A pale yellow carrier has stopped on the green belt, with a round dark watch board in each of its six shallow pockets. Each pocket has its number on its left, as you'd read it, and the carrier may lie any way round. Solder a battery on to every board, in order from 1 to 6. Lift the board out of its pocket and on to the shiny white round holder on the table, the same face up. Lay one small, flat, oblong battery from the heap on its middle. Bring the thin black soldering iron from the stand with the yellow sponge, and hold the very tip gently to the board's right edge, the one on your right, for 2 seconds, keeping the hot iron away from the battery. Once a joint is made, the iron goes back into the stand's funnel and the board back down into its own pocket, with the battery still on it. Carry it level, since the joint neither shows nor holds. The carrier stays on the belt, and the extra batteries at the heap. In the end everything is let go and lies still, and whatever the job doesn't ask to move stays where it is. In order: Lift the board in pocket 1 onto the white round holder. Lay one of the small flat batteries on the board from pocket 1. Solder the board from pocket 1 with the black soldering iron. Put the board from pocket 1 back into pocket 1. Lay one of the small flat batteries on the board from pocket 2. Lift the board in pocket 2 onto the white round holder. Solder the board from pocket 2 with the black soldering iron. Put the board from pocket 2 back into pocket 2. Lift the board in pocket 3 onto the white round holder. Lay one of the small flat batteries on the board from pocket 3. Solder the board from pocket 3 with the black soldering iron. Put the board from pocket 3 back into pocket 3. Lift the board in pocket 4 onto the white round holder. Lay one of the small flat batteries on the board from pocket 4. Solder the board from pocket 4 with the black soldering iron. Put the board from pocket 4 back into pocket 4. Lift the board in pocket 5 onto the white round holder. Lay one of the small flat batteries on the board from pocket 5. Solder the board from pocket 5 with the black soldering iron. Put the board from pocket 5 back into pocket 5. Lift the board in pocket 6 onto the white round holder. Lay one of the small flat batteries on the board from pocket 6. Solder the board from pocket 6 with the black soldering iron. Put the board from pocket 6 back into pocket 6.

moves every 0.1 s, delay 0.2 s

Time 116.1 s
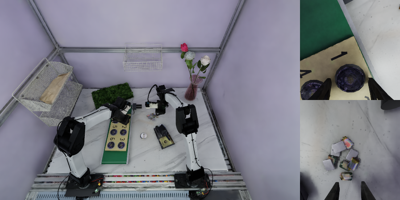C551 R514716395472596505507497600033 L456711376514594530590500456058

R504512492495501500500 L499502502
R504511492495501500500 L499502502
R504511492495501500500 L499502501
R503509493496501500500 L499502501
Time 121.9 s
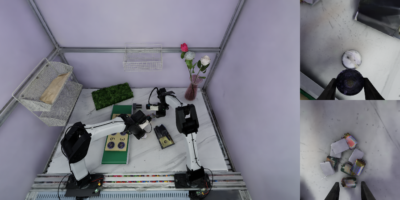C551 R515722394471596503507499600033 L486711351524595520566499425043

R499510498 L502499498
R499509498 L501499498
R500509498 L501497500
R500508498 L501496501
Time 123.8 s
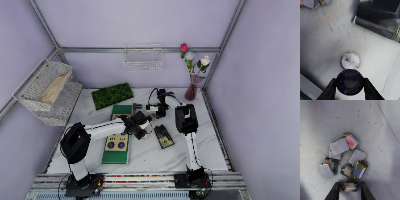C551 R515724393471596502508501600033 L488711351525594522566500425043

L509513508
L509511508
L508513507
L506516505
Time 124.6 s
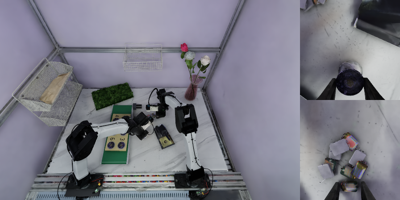C551 R515724393471596502508501600033 L490716353526594523566500425043

R500502499 L499516500498500502500
R500502499 L499515499498500502500
R500502499 L499515499498500503500
R501502499 L499515499498500503500
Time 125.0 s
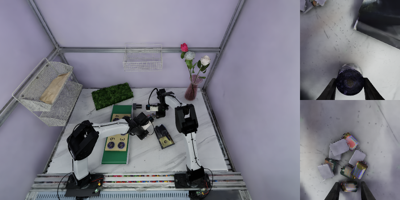C551 R515724393471596502508501600033 L491717354526594523566500425043

R501502499 L499513499498500502500
R501502499 L500507499
R501502499 L500501500
R501502499
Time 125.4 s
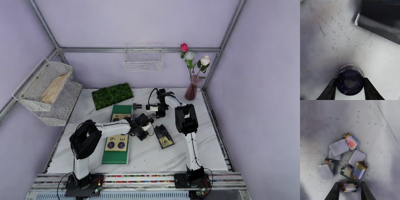C551 R515724393471596502508501600033 L490721353524595522566500425043

R501502499
R501502499
R501502499
R501502499
R501502499 L500500500
R501502499 L500501500499500500500
R501502499
R501502499
R501502499499500499483 L500500500499500501515
R501502499499500499483 L500500500500500501515
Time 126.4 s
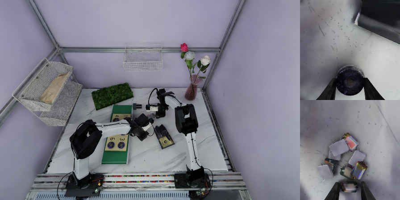C551 R515724393471596502508500600033 L490721353524595522566500425043

R501502498499500499491 L500500500500500501511
R502502498498500499495
R502502498498500499495
R501502498499500499495
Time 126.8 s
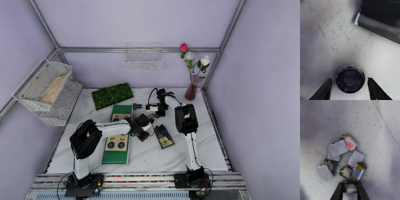C551 R514724394471596502508500600022 L490722353524595522566500425057

R501502499499500499505
R501501499 L501499501
R501501499 L502498502
R501502499 L501499501
R501496499 L501493501
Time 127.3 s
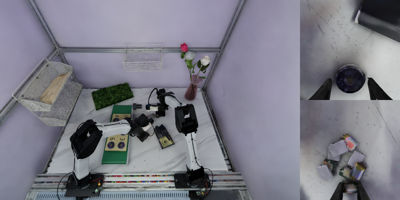C551 R514724394471596502508500600022 L490722353523595521566500425057

R501491499 L500488500
R500477498 L497475499
R499463496 L493465497501500498500
R494453488500502501500 L482461491503498496500
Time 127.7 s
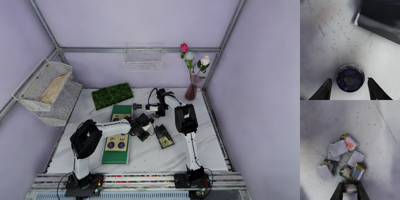C551 R514724394472596501507501600022 L490721353523595521566500425057

R487445485503503502500 L472458486506497494500
R488448487505503503500 L473468487506497494500
R484444484507504503500 L468479485505497495500
R484446482507506504500 L465485487506496495500
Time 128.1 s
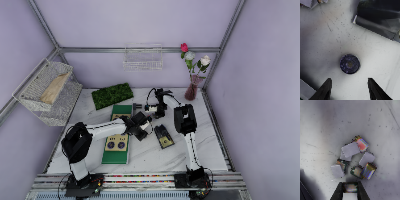C551 R513721389475597495507507600021 L487711350526594523566500425057

R482449477507507504500 L459486484506495494500
R485455484507506504500 L470484491507495493500
R484458486508506505500 L473483493509495492500
R484460487508507505500 L471488492509495491500
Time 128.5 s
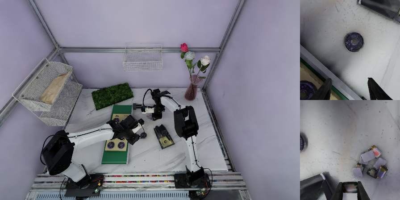C551 R507714380476597495509507599021 L475707343528592527569500427057

R485462486508507505500 L467493489508495493500
R480466483509507505500 L469492491508495493500
R476472480509507506500 L475491493508496492500
R480476485509507506500 L480494495507497494500
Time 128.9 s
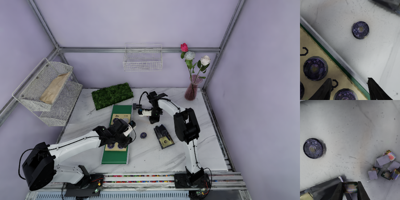C551 R503711372478597495513508599021 L465704339532589533572500430057

R478480486510507507500 L486496497505498495500
R476482487511508508500 L492497499504499496500
R475483485511508508500 L492499499504500497500
R472483487511508509500 L494499499503500497500
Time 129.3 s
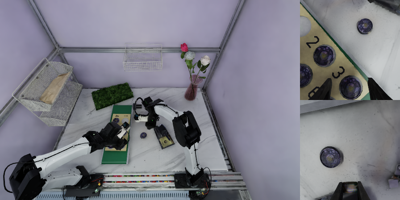C551 R498714362480598495516508598021 L459702337534586538574500433057

R474483493511508509500 L497498501503500497500
R478482499510508509500 L499498502503501497500
R483478505510507509500 L499499502503501497500
R486478510510505510500 L499499501503501498500
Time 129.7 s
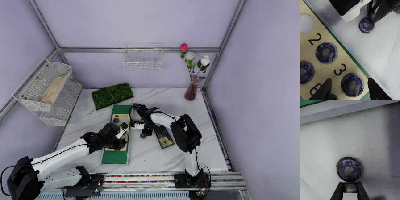C551 R493719352481598497519507598021 L458702336534585539575500434057

R488480512510504510500 L499499501503501498500
R489481512509503510500 L500498501503501498500
R488482512509503509500 L501498502
R488484511508502509500 L501499501
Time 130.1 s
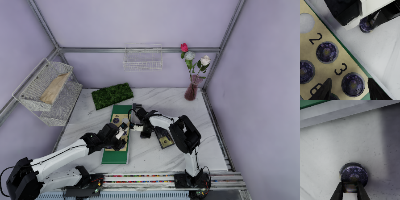C551 R491721351481598499522506597021 L457702336535585540575501434057

R488485511508502508500
R488488511508502508500
R488491511507502508500
R488492511507501508500
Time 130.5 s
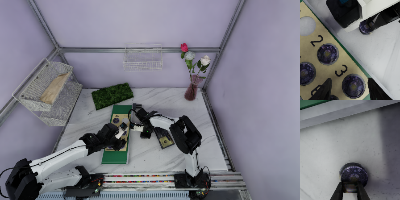C551 R491721351480598500523505597021 L458702337536583542574501433057

R488491511507501508500
R488491511507501508500
R488491511506501508500
R488491511506501508500
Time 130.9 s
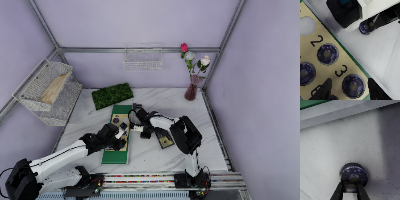C551 R491721351480598501524504597021 L458702337536583542574501433057

R488491511506501508500
R488491511506501508500
R488491511506501508500
R488491511506501508500
R488491511506501508500
R488491511506501508500
R488491511506501508500
R488491511506501508500
R488491511506501508500
R492487508505501506500
R496483505504500504500
R494478507506500506500
R492472509508500508500
R490472511509501510500
R489471514510501511500
R488474514510501511500
R488477515509501510500
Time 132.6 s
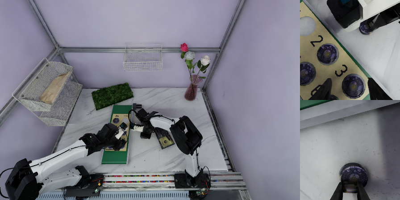C551 R491721351479598502524503597021 L458702337536583542574501433057

R489480514508501509500
R489483513507501509500
R489485513507501508500
R490488512506501508500
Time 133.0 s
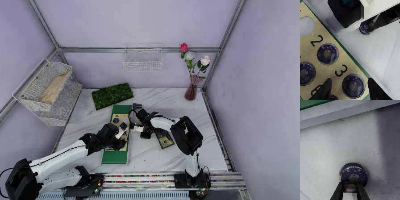C551 R491721351478598503524503597021 L458702337536583542574501433057

R490491512505501507500
R491493511505501507500
R491493511505501507500
R491493511505501507500
R491493511505501507500
R491493512505501507500
R491493512505501507500
R491493511505501507500
R491493512505501507500
R491493512505501507500
R491493511505501507500
R491493512505501507500
R491493512505501507500
R491493511505501507500
R491493512505501507500
R494489508504501505500
R496485504504500504500
R494479507506500506500
R492473510508501508500
R490472512509501509500
R488471515509501511500
R487470515510501511500
R487470515510501511500
R487471515509501511500
R488471514509501510500
R489471513508501510500
R490471512508501509500
R492473511507501509500
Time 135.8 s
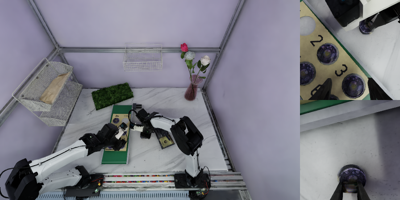C551 R490721352477597505524501597021 L458702337536583542574501433057

R494479508505501507500
R496488504502500504500
R499498500
hold
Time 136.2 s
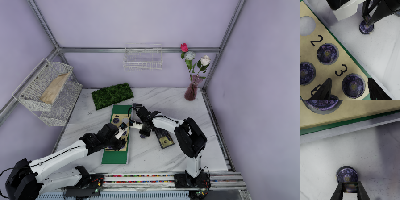C551 R488714354470595511524496597021 L458702337536583542574501433057

hold
R501502500
hold
hold
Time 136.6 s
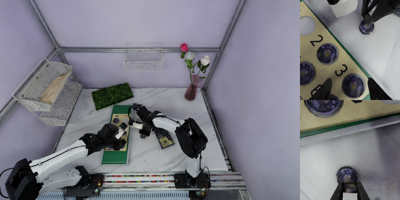C551 R488714354469594511524496597021 L458702337536583542574501433057

hold
hold
hold
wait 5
R499499501
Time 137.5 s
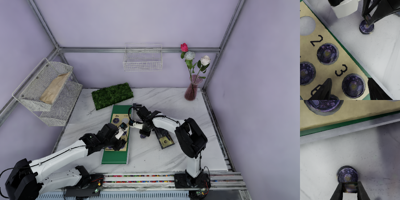C551 R488714354470595510524497597021 L458702337536583542574501433057

R499498501
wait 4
R500502499
R500505499499500499500
R501509498
R501512497498500498500
R501510497
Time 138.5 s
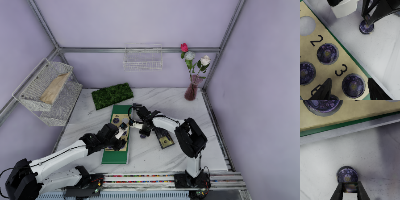C551 R488715354470595510524497597021 L458702337536583542574501433057

R501510497
R501510497498500498500
R501511497
R501512497
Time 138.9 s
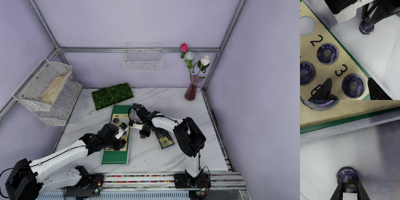C551 R488717354471595509524498597021 L458702337536583542574501433057

R501511497498501498500
R500507498
R500506498
R500504499
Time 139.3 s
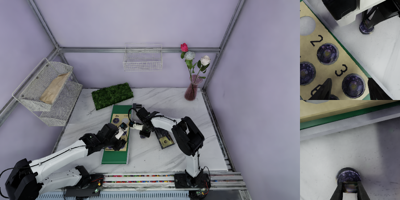C551 R489719353473596507524500597021 L458702337536583542574501433057

R500502499
R500502499
R500502499
R500502499
R500502499
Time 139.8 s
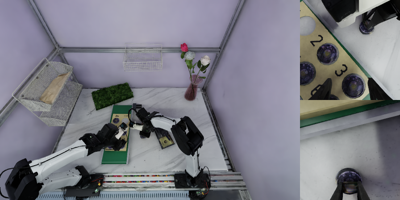C551 R489720353473596506524500597021 L458702337536583542574501433057

R500502499
R500502499
R500502499
R501502499
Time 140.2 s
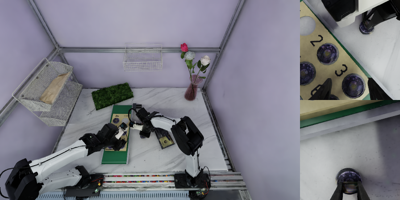C551 R489720353473596506525501597021 L458702337536583542574501433057

R501502499
R502502499
R502502499
R502504498
R502505498
R501504499
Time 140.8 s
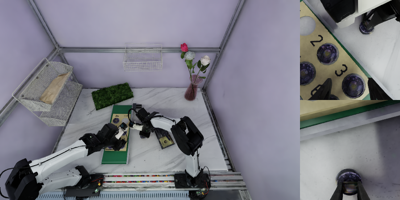C551 R488720353473596507525500597021 L458702337536583542574501433057

R500502500
R499500501500499500515
R499500501500499500515
R500500501500499500510
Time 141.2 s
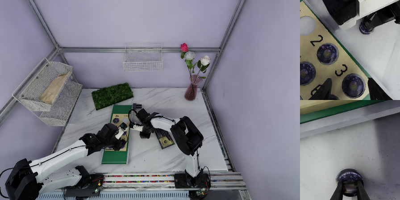C551 R489721353474596506525501597023 L458702337536583542574501433057

R501500502
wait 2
R499488502501500501500
R498476503503500502500
R500455502504502503516
R502435502505503505516
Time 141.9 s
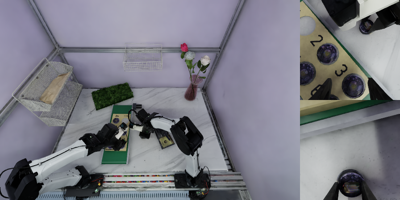C551 R489721352474596506524501597035 L458702337536583542574501433057

R511431498505511505508
R519438494504518505500
R529455488501524503500
R536469485498528501500
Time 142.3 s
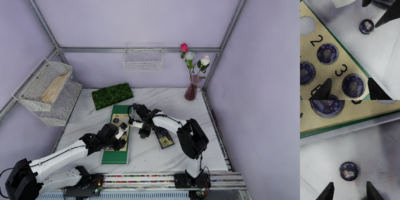C551 R489707353471595511528497596051 L458702337536583542574501433057

R539476483496530500500
R539476484497531500500
R537474485498532501500
R538473485498532502500
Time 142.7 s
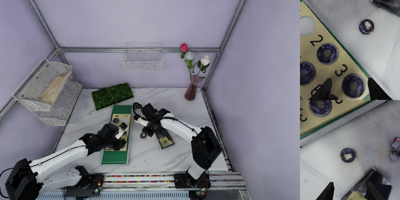C551 R498697350473594519550497587051 L458702337536583542574501433057

R538474485498532502500
R539475485498532501500
R539477484498532501500
R539477483498532501500
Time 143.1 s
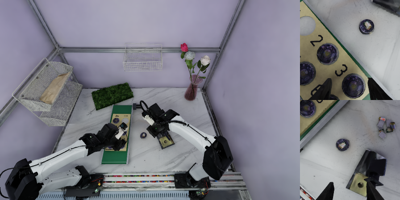C551 R507689346477594525572499569051 L458702337536583542574501433057

R540477483498532501500
R540477483499532501500
R537478485499529500500
R533479488500527500500
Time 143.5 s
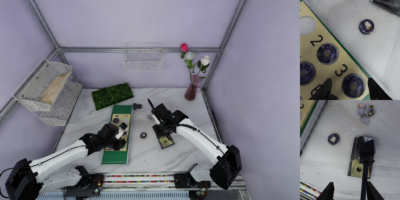C551 R517683342484594529589501546051 L458702337536583542574501433057

R523482492500519500500
R516492495501515500500
R512500497501511500500
R510504498501509500500
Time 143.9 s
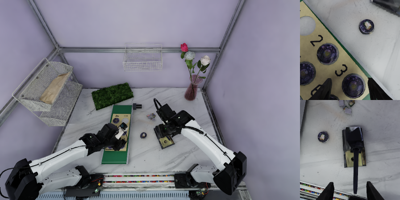C551 R524680339492595529597500526051 L458702337536583542574501433057

R509506498501507500500
R507505500501505500500
R504504502502504501500
R503505502502503501500
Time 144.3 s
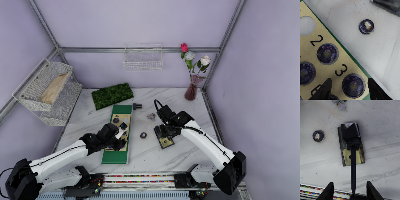C551 R526682338495596527598500520051 L458702337536583542574501433057

R503504502502503500500
R502503502
R502502503501502500500
R502502502
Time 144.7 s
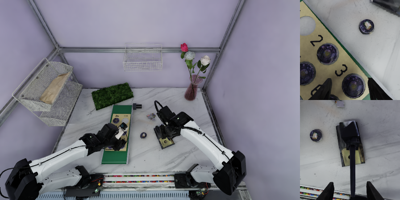C551 R527684338496596527598499519051 L458702337536583542574501433057

R502501502
R502499501
R503499501
R503499501
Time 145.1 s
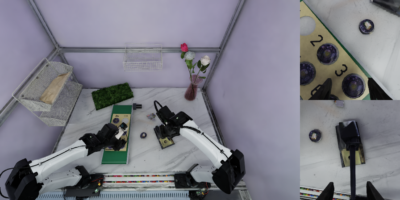C551 R526685338496596526598499519051 L458702337536583542574501433057

R503499501
R502498500
R501497500
R501497500
R501498500
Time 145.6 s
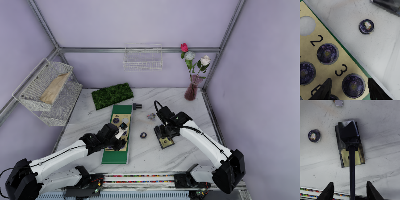C551 R527686339496596526598499518051 L458702337536583542574501433057

hold
hold
hold
hold
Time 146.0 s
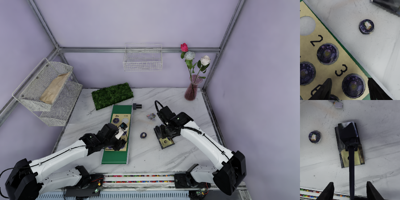C551 R527685339496596528598499517051 L458702337536583542574501433057

R500504501
R499508503501500501500
R498519506501499502500
R497526510502498503500
R496530512503498504500
R493527512503497505500
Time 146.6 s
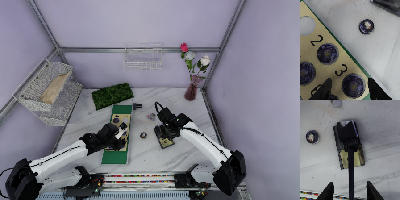C551 R528689339497596527599499516051 L458702337536583542574501433057

R491519511503496505500
R491514508503496504500
R492513506502496503500
R494511503501497502500
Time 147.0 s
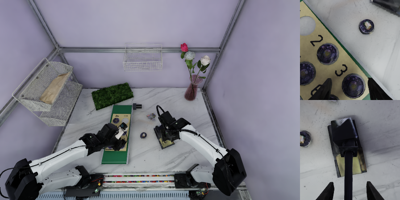C551 R528698341495596529599500516051 L458702337536583542574501433057

R496503497499497501500
R499496492498498499500
R500494490498498498478
R501492489497498498478
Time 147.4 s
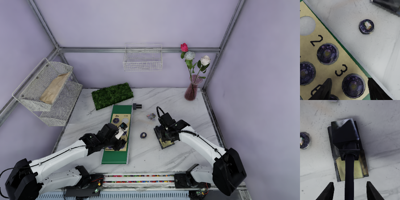C551 R528701341495595530599500516051 L458702337536583542574501433057

R501493492498499498488
R501493496
R499493499
R498492500
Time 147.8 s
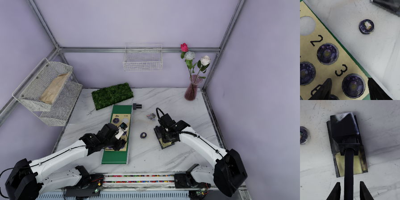C551 R529701339496596528598499517029 L458702337536583542574501433057

R497492501
R497492501
R497494501
R499497500
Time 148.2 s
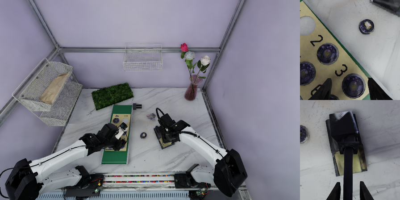C551 R529700338497596528598498517029 L458702337536583542574501433057

hold
hold
hold
hold
